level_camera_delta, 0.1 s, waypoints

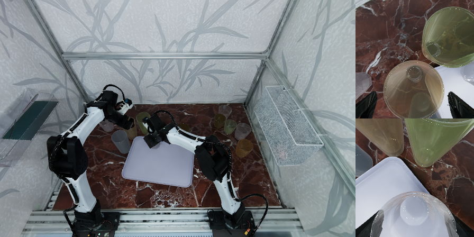R -138 789 512, -40 81 42, 73 0 68, 82. L -293 731 576, 21 90 38, 87 1 -49, 95. Camera 883, 0 77 64, 100 0 0

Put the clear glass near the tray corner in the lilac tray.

R505517495499500498493 L510532513496500500500
